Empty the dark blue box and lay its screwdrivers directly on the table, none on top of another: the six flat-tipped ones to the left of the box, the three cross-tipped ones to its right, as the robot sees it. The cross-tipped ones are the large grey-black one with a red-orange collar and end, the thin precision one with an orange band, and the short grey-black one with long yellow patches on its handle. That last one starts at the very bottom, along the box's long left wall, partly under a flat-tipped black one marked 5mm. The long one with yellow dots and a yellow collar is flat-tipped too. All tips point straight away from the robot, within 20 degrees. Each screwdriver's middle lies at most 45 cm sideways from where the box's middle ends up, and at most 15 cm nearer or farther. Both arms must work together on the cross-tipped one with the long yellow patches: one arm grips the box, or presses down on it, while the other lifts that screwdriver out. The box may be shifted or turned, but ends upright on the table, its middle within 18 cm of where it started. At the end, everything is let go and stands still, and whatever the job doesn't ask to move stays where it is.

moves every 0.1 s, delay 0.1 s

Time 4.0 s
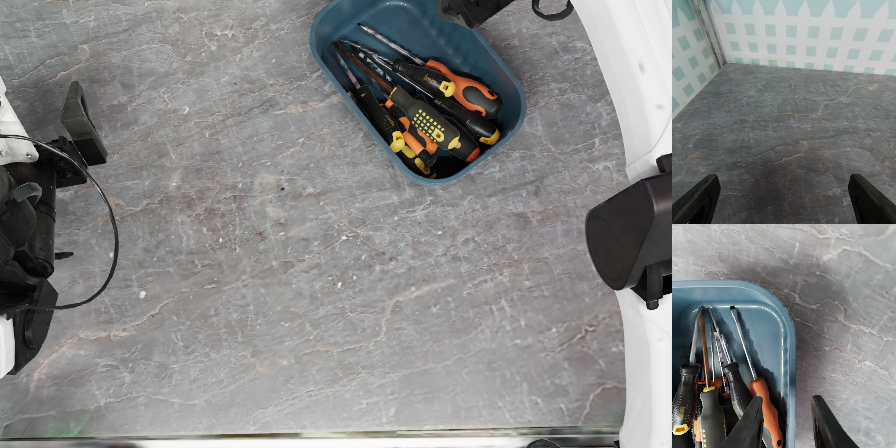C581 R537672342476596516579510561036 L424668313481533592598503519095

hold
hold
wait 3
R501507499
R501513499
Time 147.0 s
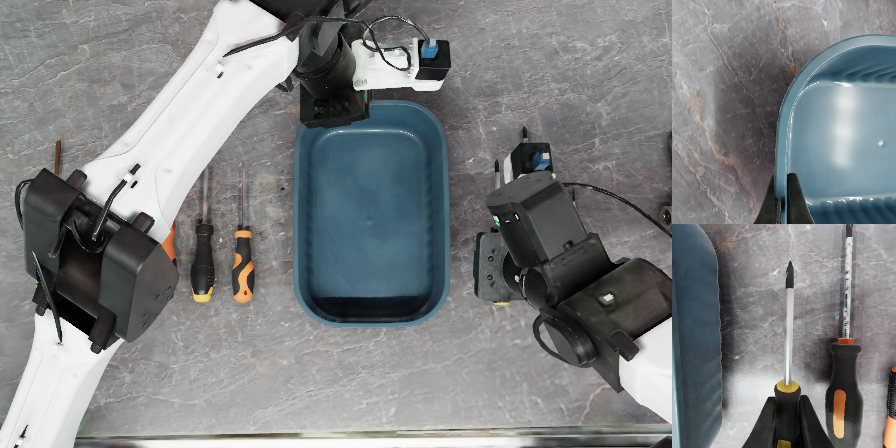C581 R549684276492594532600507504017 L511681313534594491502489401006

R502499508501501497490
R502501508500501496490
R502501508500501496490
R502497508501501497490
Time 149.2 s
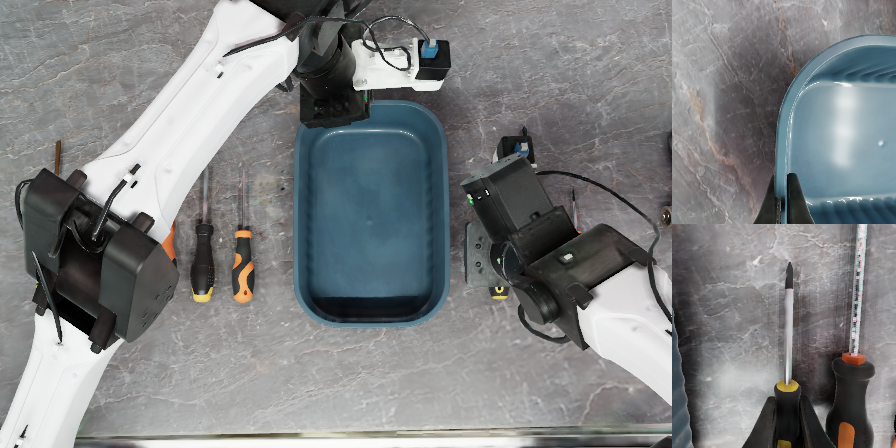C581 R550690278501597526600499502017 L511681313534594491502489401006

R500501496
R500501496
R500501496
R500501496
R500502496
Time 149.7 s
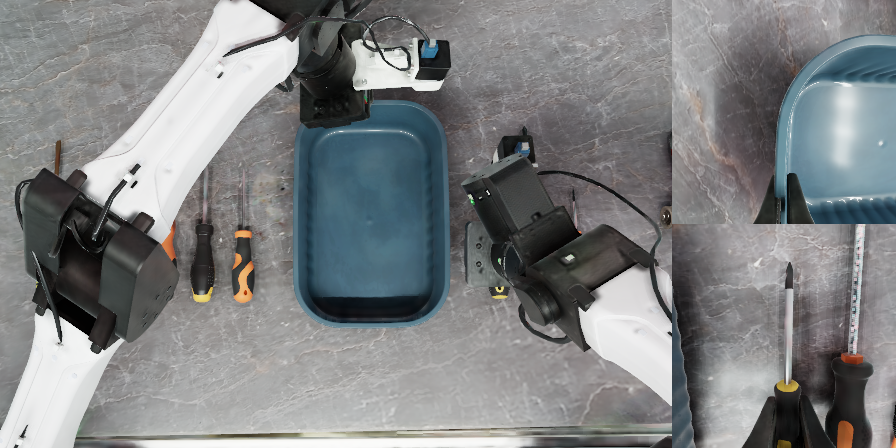C581 R550690278500597526600499502017 L511681313534594491502489401006

R499501497
R499501498
R499501498
hold
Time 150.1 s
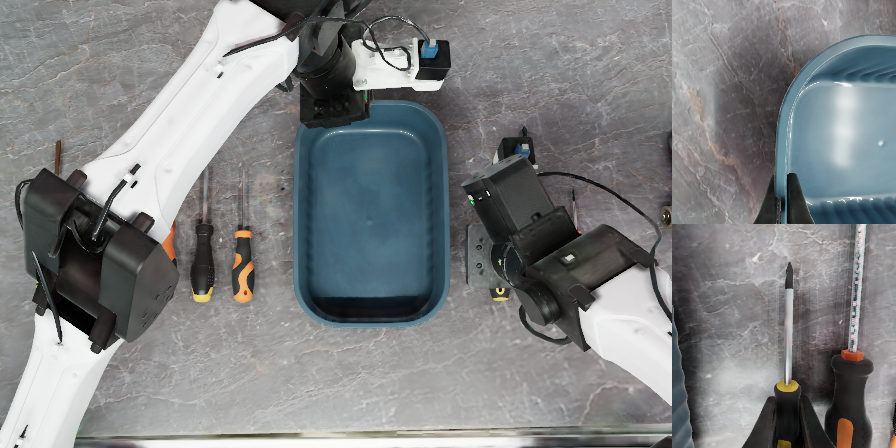C581 R550690278500597525600499503017 L511681313534594491502489401006

hold
hold
hold
hold
R500500501500500500514 L499500500500500501523
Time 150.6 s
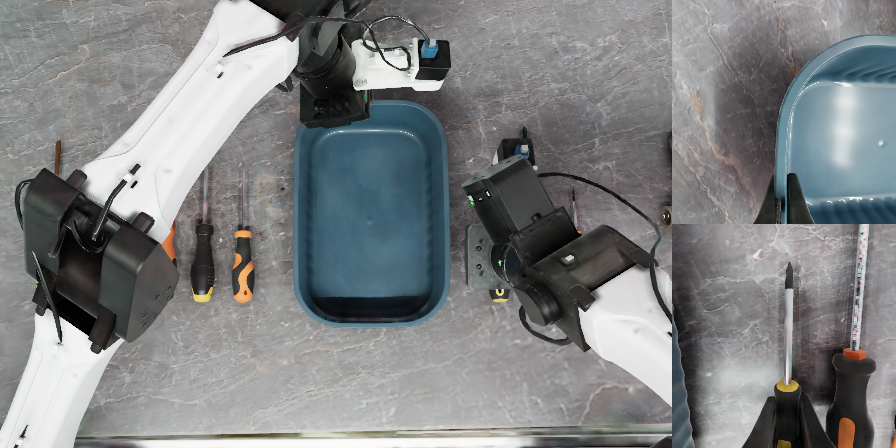C581 R550690277500597525600499503017 L511681313534594491502489401006

R500500501500500500512 L499500500500500501523
R500500501500500500510 L499500500500500501518
hold
hold
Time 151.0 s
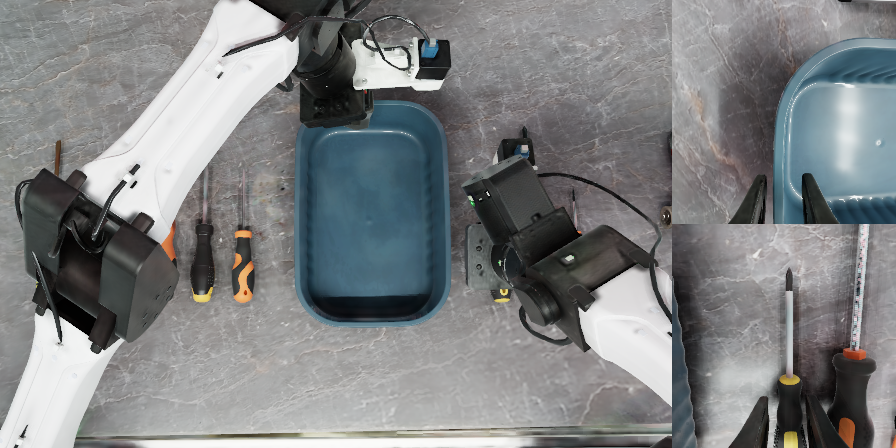C581 R550690277500597525600499503028 L511681313534594491502489401027

hold
hold
L500502500
R500492501502500501500 L500502500
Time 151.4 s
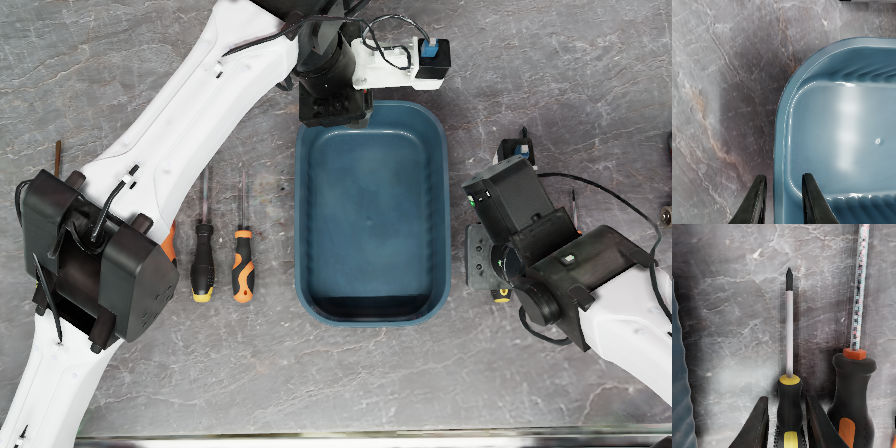C581 R550690277500597524600499503028 L511680313533594491502490401027

R500485501504500502500 L500503500
R499468501509500505500 L499495499
R499455501512500507500 L499485499
R505446500513500508500 L498465497500499500500
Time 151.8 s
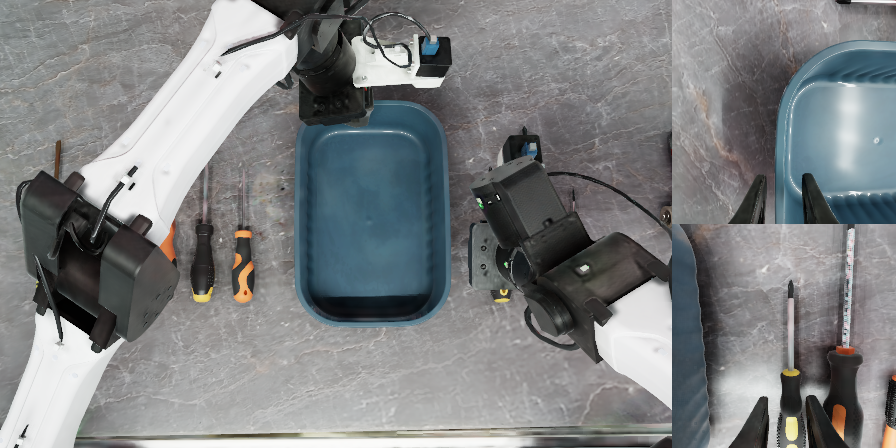C581 R549684278496595531600503503028 L511679314533594492502490401027

R511445498513500508500 L494449493
R521457499508500505500 L483456480498495501500
R526468500505500503500 L473471469497492502500
R530476501 L465484460495489503500
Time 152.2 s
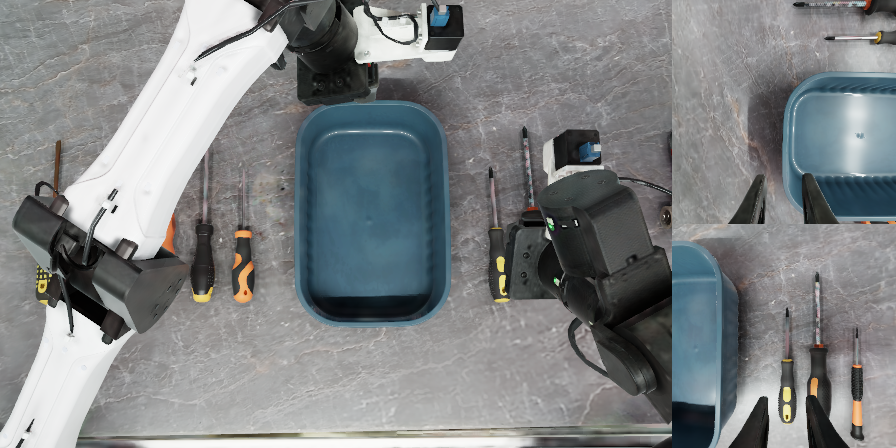C581 R554668278489589545599512502028 L510666312535594494503493400027

R520486499 L481475484505491498500
R518486499500496500500 L488468497512490493500
R518486500501496501500 L483473493511488494500
R524484501501497501500 L472481481508486497500
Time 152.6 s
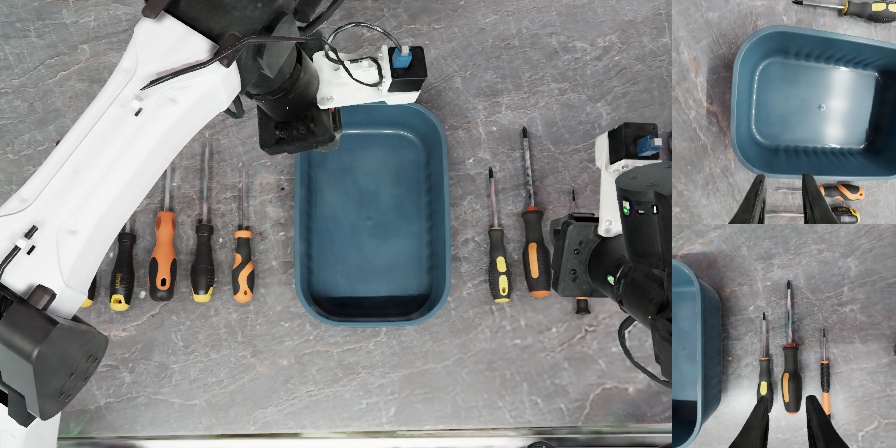C581 R563664278489589544599512500028 L501662301532595493511489401027

R518485502502497501500 L479480488508489497500
R510487502502496501500 L482478492509489496500
R505490501501495501500 L483481492508489496500
R504491502502496501500 L480486487506489497500
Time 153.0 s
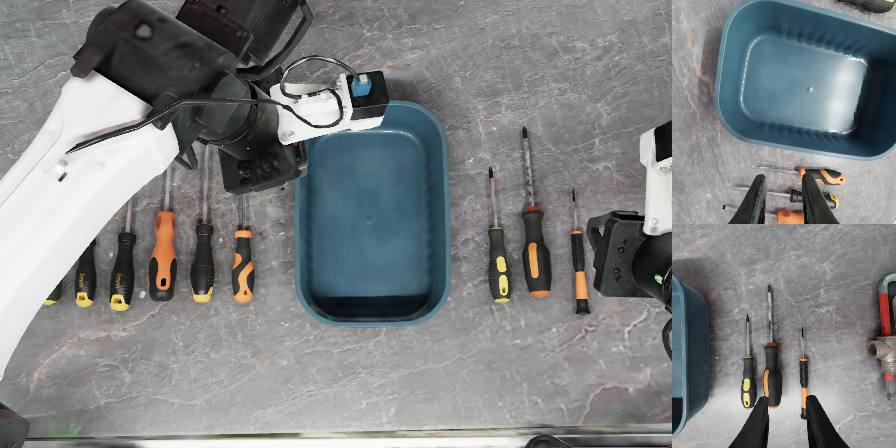C581 R570661278490589544599512499028 L493659294532595500521493402027

R505490504502497501500 L482485489506490497500
R503491504502497501500 L486485493506492497500
R502491504502498501500 L490488498505494497500
R500492504502498501500 L491491499505494498500
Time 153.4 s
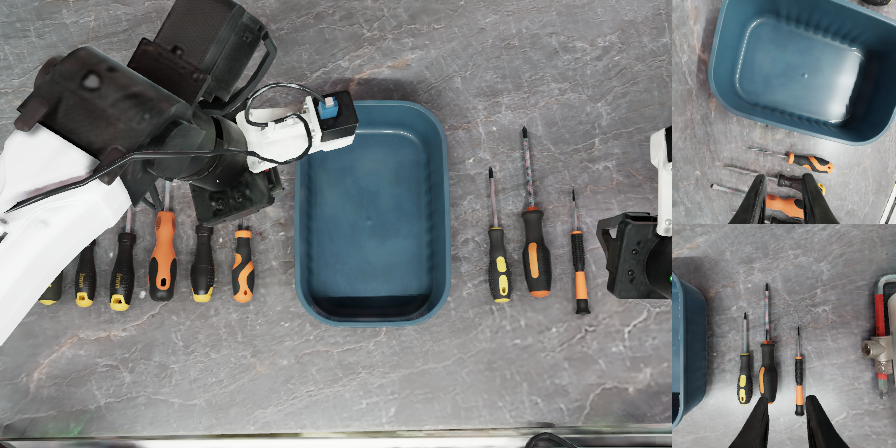C581 R572660278489589544599512501028 L488656288533594505528495404027

R498494504 L492492498504495498500
R498494505 L491491496504495498500
R498493505 L492489497504495497500
R498493505 L491490497504495497500
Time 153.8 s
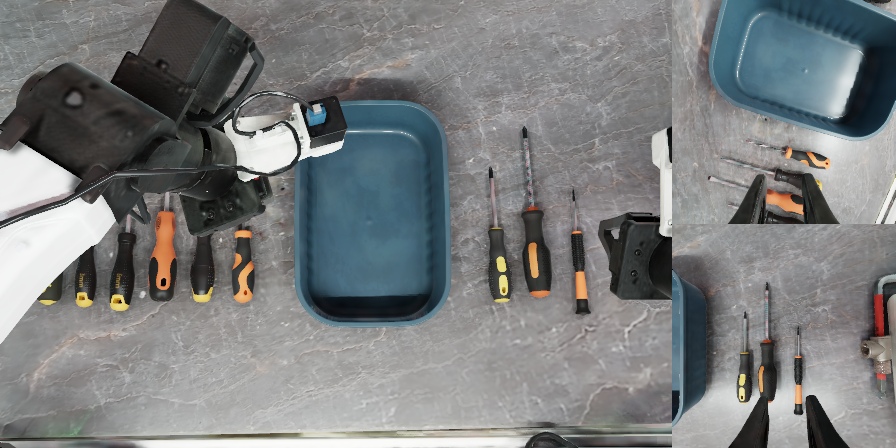C581 R572660278488589544599513501028 L486656287533594506530496405027

R499495504 L491491497504495498500
R499498503 L493492498504496498500
L495492500504496498500
L497493501504497498500
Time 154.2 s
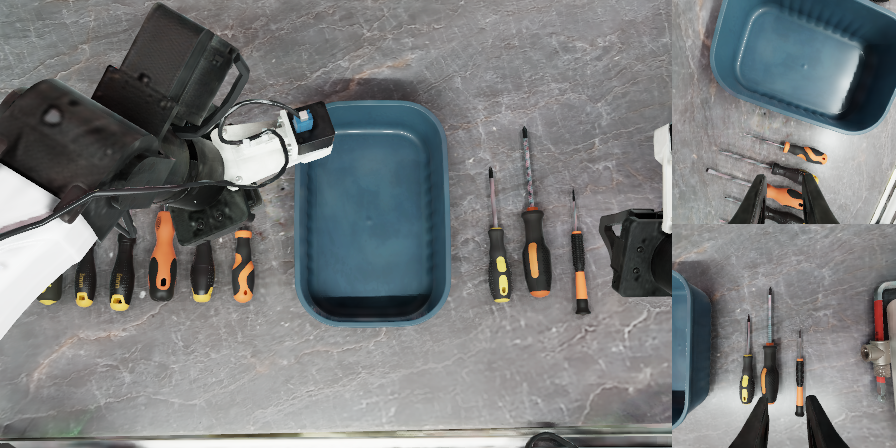C581 R572658278487588545599513502028 L484655285533594508533497406027

L498494502503497498500
L498494502503498498500
L498494502503498498500
L498495501503498498500
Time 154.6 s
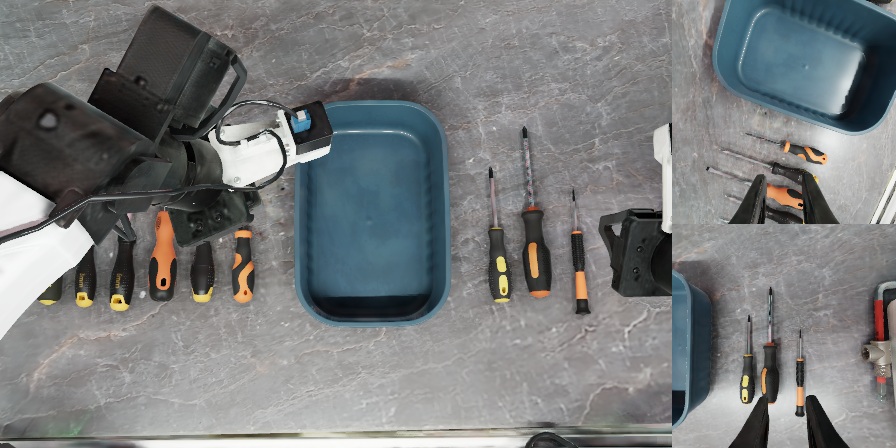C581 R572658279487589545599513502028 L484654285533594510534498406027

L499496501
L500498501
hold
hold
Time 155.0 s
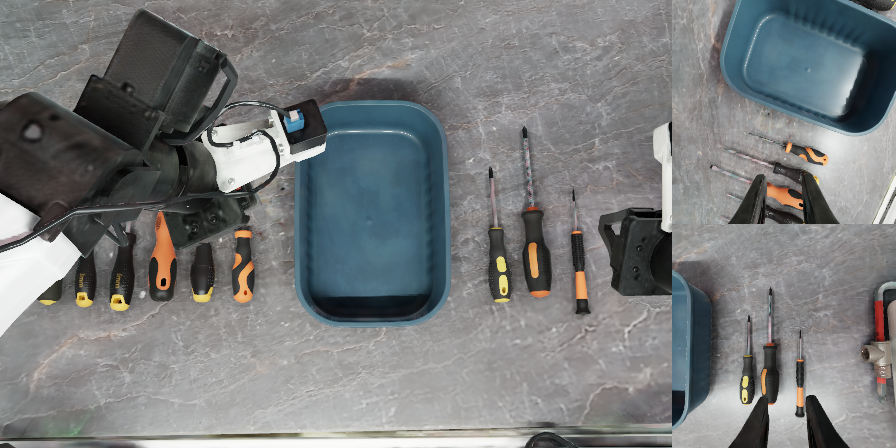C581 R572658279487588545599513502028 L484653286534593512535499406027

hold
hold
hold
hold
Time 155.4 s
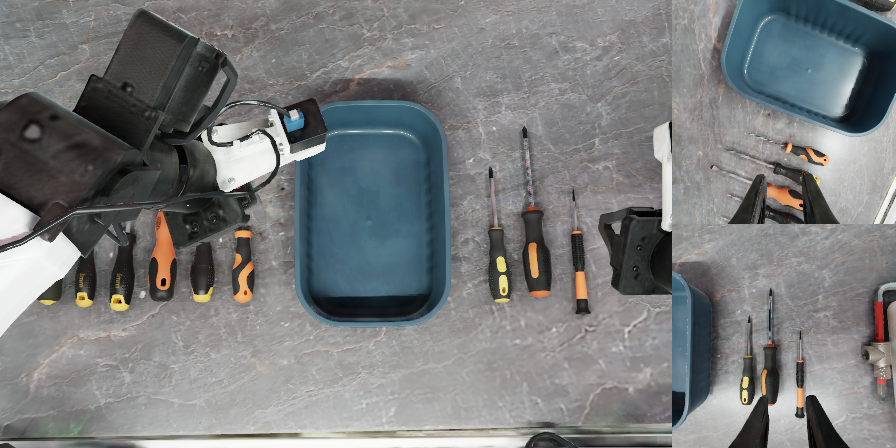C581 R572658279487588545599513502028 L484653286534593512535499406027

hold
hold
hold
hold
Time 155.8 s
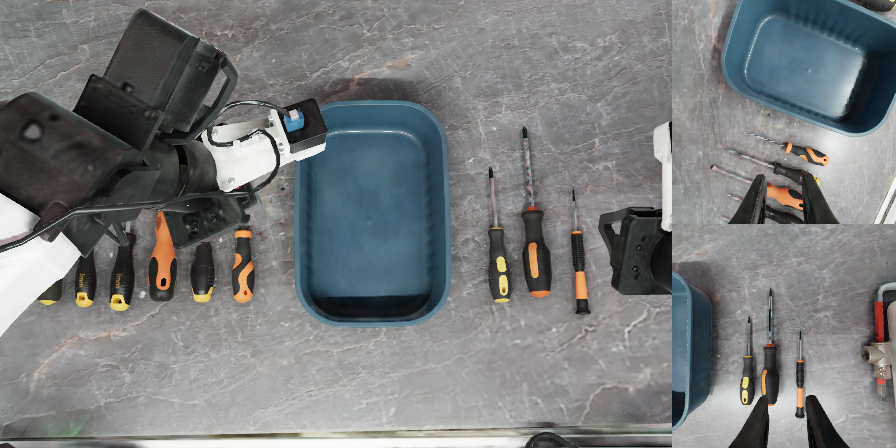C581 R572658279487588545599513502028 L484653286534593512535499406027

hold
hold
hold
hold
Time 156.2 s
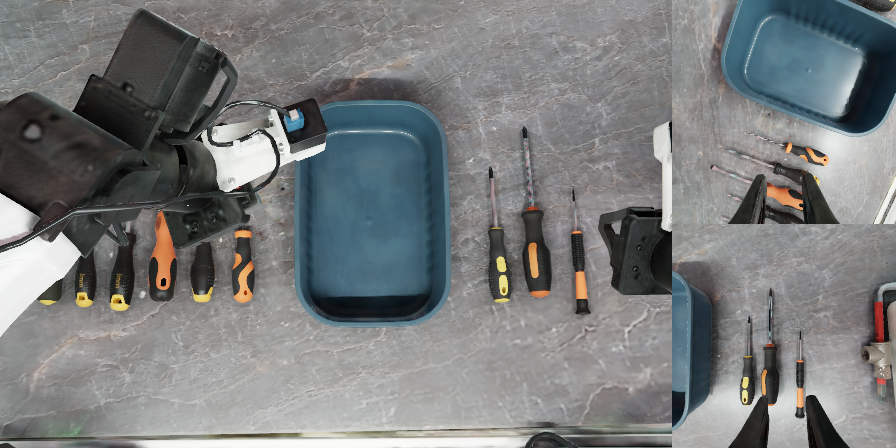C581 R572658279487588545599513502028 L484653286534593512535499406027

done
